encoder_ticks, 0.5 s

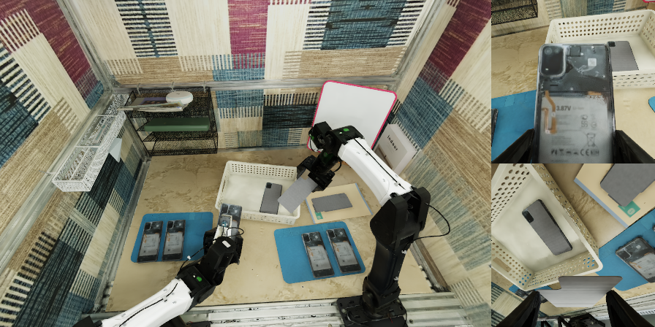R joints 12 109 111 -82 -14 64, 378 -184 205, 8 26 -96, -77 -60 -23, 69. L joints -50 60 24 2 -31 -13, 260 124 140, 84 -22 -50, -30 -95 -9, 76. Camera -72 88 879, 65 -7 -76, -14 -99 -2
2181,3293,3314,1113,1892,2777,69,1479,2733,2321,2072,1696,1899,76

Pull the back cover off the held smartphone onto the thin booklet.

1955,3374,3335,1045,1857,2823,64,1859,2760,2351,1864,1953,1930,60
